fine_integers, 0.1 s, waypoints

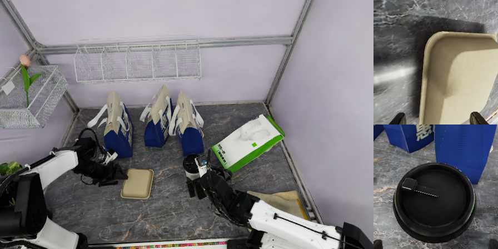R 239 -120 129, 78 32 -54, 38 -93 0, 94. L 266 213 60, 1 -56 -83, 4 -83 56, 61. Camera -88 -67 824, 64 -1 -77, -4 -100 -2
23899,-11986,12921,-25596,-5022,-13888,9379,26639,21341,5999,25452,494,21,6095

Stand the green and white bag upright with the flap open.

22857,-12942,14921,-26766,-5270,-12240,9460,26557,21345,6017,25451,425,-6,6164
